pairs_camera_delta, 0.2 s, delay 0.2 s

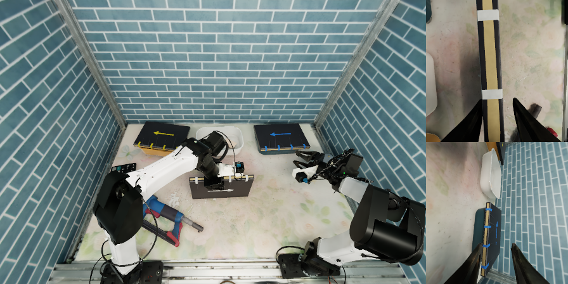R 354 66 790, -62 -37 69, -7 -85 -52, 48. L 31 159 733, 39 58 71, 3 77 -64, 48. Camera 800, 1 -64 -77

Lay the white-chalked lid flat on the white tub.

R: position x=+0 y=+0 z=+0 grip=+1 | L: position x=+3 y=-8 z=-3 rotation rx=+1.1 ry=+0.6 rz=-1.1 grip=-48
